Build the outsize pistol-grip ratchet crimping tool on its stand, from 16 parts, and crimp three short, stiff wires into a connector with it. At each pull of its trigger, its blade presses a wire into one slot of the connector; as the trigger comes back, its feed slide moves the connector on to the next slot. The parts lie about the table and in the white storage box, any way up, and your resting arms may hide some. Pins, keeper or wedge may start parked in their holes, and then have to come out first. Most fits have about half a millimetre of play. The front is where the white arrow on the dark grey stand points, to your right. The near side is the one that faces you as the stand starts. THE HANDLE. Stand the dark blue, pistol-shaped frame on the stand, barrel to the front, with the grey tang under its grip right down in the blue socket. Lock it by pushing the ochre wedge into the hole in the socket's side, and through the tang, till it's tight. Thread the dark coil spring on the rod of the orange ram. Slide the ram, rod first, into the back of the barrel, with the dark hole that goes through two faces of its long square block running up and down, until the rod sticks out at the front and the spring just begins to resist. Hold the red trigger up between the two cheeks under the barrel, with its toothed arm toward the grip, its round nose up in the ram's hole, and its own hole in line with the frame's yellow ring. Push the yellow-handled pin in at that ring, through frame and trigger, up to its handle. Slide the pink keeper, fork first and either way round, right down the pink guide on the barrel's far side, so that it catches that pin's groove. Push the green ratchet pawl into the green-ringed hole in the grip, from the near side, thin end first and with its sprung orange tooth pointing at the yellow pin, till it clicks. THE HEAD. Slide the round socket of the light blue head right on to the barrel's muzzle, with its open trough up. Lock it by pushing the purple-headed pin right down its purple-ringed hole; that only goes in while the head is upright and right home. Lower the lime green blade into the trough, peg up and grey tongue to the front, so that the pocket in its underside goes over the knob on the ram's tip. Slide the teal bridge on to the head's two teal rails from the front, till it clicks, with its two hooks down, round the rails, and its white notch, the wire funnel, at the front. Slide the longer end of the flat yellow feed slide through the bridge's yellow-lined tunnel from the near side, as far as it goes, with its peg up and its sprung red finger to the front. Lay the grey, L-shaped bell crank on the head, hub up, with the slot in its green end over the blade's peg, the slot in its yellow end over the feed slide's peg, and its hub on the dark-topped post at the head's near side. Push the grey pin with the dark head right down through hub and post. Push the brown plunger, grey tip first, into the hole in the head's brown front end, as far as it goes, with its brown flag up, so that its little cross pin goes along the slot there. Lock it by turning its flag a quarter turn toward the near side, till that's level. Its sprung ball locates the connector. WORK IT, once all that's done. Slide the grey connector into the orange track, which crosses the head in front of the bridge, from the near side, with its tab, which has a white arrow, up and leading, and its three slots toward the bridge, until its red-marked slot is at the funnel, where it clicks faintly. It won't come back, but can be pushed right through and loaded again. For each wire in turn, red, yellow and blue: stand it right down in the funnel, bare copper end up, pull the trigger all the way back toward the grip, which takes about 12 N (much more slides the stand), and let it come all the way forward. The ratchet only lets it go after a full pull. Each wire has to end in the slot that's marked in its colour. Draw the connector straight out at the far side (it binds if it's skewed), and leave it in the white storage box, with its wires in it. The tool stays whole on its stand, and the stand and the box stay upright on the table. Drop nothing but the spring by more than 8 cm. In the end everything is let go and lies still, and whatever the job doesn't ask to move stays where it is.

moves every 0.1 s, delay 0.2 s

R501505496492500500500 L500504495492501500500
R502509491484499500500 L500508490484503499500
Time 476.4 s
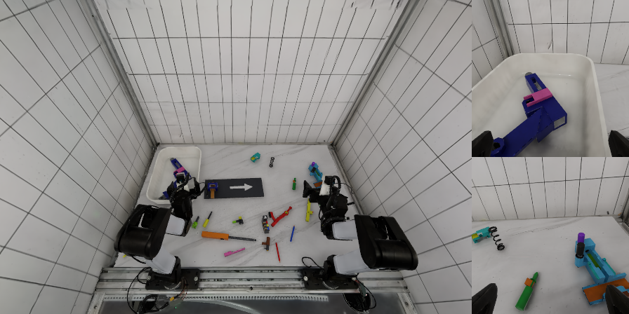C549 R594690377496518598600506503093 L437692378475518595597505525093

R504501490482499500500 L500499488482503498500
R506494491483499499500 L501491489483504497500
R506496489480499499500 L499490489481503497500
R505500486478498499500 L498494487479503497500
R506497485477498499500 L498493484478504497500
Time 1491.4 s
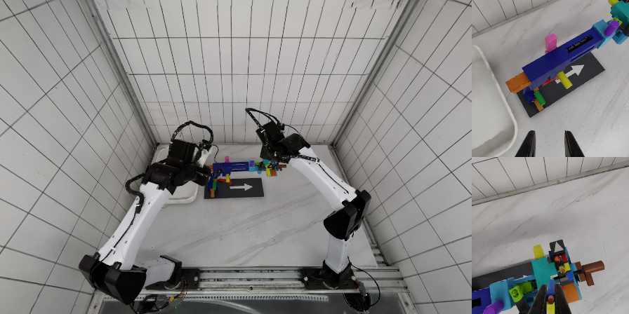C549 R541655389511576565597506477006 L473650362533574559588498453021

hold
hold
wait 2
R498502500
R497505499500500499495
R497505499
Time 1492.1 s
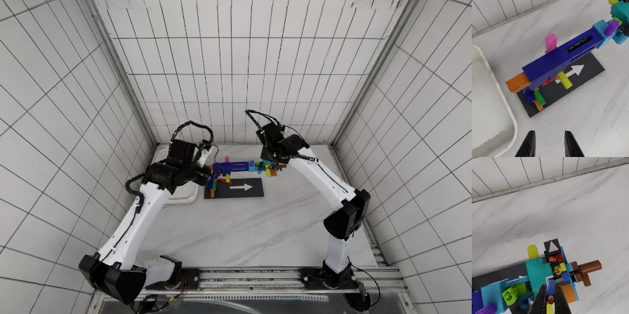C549 R541656390512576564597505476006 L473650362533574559588498453021

R497502499
hold
hold
hold
R498501499
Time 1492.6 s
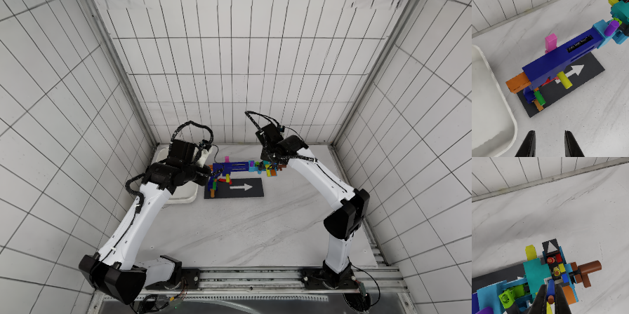C549 R542657390513576564597505475006 L473650362533574559588498453021

R498501499
hold
hold
hold
hold
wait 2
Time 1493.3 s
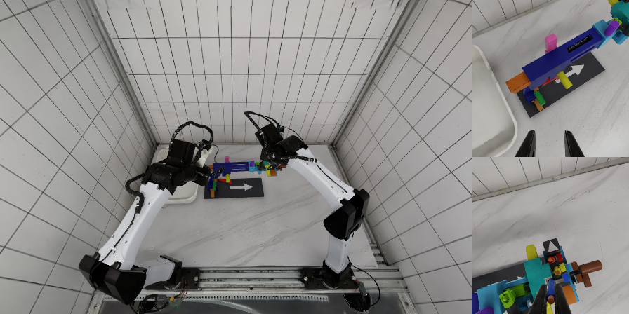C549 R541657390513576564597505475006 L473650362533574559588498453021

hold
R500501500
R500503500
R500503500
hold
R501498500
R502498501
R502498500
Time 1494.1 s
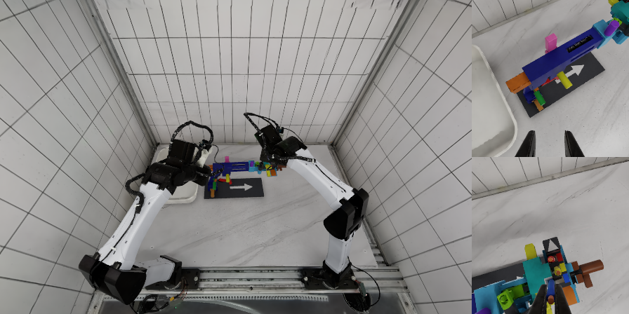C549 R541659390513576564597504475006 L473650362533574559588498453021

R501498500
R500497500
R500497499
R500498500
R500499500
R501501500
R501502500
hold
R501496500
